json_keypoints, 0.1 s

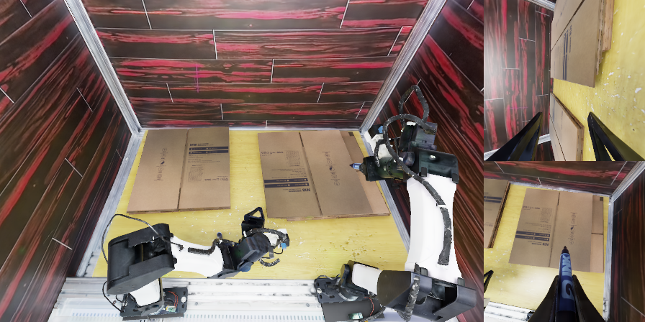R 277 -356 293, 58 5 -81, 9 -100 0, 18. L 217 -40 111, 86 -37 -34, -38 -2 -92, 64. Camera -120 35 874, 61 -3 -79, -6 -100 -1
{"right": {"points": [206.8, -362.7, 390.9, 274.8, -337.6, 293.5, 278.3, -375.2, 293.5]}, "left": {"points": [113.8, 5.1, 152.3, 201.2, -40.8, 72.1, 233.2, -38.7, 150.1]}}

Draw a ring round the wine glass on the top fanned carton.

{"right": {"points": [207.7, -363.1, 387.6, 275.4, -346.6, 289.5, 277.2, -366.5, 289.4]}, "left": {"points": [113.8, 5.1, 152.0, 200.9, -40.8, 71.2, 233.3, -38.8, 150.1]}}
